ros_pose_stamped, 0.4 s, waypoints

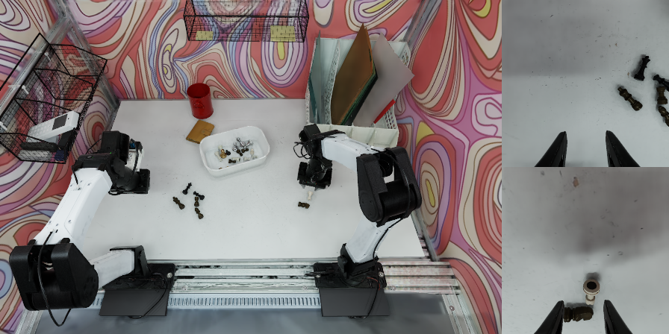R 279 -218 47, 2 2 -100, -24 -97 -2, 35. L 234 309 136, 33 0 -94, -1 -100 0, 38. Camera -196 -28 879, 56 1 -83, 0 -100 -1
right_pose: {position: {x: 0.2786, y: -0.2181, z: 0.0470}, orientation: {x: -0.993, y: 0.121, z: -0.008, w: 0.010}}
right_gripper: {position: 0.0350}
left_pose: {position: {x: 0.2339, y: 0.3088, z: 0.1363}, orientation: {x: 0.986, y: -0.006, z: 0.168, w: 0.001}}
left_gripper: {position: 0.0377}

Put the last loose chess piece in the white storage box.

right_pose: {position: {x: 0.2716, y: -0.2205, z: 0.0458}, orientation: {x: -0.993, y: 0.119, z: 0.002, w: 0.001}}
right_gripper: {position: 0.0357}
left_pose: {position: {x: 0.2336, y: 0.3087, z: 0.1364}, orientation: {x: 0.986, y: -0.006, z: 0.168, w: 0.001}}
left_gripper: {position: 0.0391}
